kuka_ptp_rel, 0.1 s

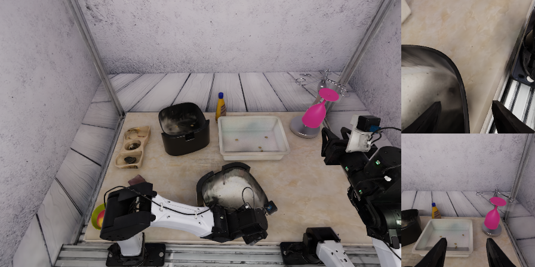R joints 2 30 59 -35 0 0, 215 -304 420, 100 1 -9, 1 -100 -1, 46. L joints -85 97 56 -8 -18 -13, 87 -121 102, 36 -60 -72, -90 -44 -9, 60. Camera -176 53 880, 65 2 -76, 0 -100 -3

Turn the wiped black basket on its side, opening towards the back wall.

R: GRIP(46.7)
L: GRIP(56.2)
